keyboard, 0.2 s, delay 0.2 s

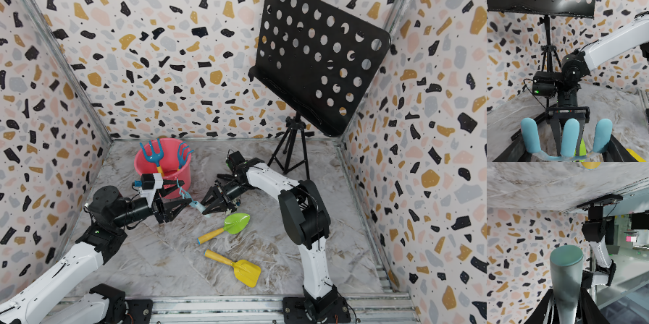R -119 715 402, -84 30 -46, 47 -3 -88, 25. L -163 590 382, 89 0 45, 45 -1 -89, 63. Camera 881, 1 76 64, 100 -1 0

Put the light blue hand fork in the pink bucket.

R> d9 r4 w3 z25 L> x41
